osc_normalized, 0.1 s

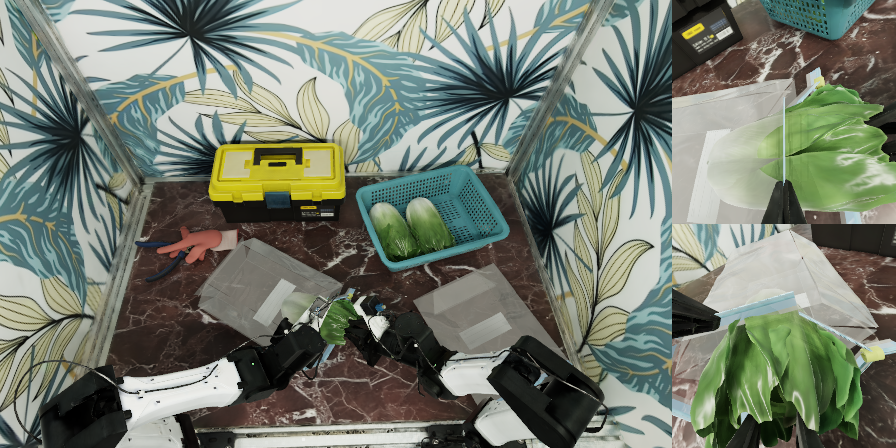R 231 -45 83, 48 78 -39, 76 -60 -25, 24. L 232 41 119, 73 -31 -60, -53 -82 -21, 1. Camera -97 2 996, 56 -2 -83, -3 -100 1

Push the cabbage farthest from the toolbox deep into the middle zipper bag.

[0.000, 0.000, 0.000, 0.000, 0.000, 0.000, 0.49, 0.004, 0.002, 0.003, 0.000, 0.000, 0.000, 1.00]
